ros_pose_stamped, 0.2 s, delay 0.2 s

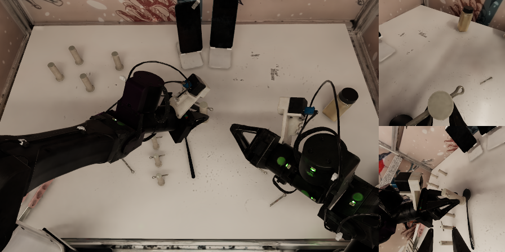R 250 -68 193, 70 66 -28, 19 -55 -81, 25. L 327 6 122, 37 -78 -50, -88 -47 8, 19. Camera 9 30 700, 44 1 -90, 1 -100 -1
right_pose: {position: {x: 0.2501, y: -0.0680, z: 0.1925}, orientation: {x: -0.795, y: 0.100, z: -0.381, w: 0.462}}
right_gripper: {position: 0.0245}
left_pose: {position: {x: 0.3268, y: 0.0060, z: 0.1215}, orientation: {x: 0.753, y: -0.429, z: 0.407, w: 0.287}}
left_gripper: {position: 0.0192}

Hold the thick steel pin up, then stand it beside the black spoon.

right_pose: {position: {x: 0.2497, y: -0.0701, z: 0.1913}, orientation: {x: -0.801, y: 0.103, z: -0.374, w: 0.456}}
right_gripper: {position: 0.0252}
left_pose: {position: {x: 0.3941, y: -0.0077, z: 0.0812}, orientation: {x: 0.840, y: -0.205, z: 0.473, w: 0.169}}
left_gripper: {position: 0.0000}
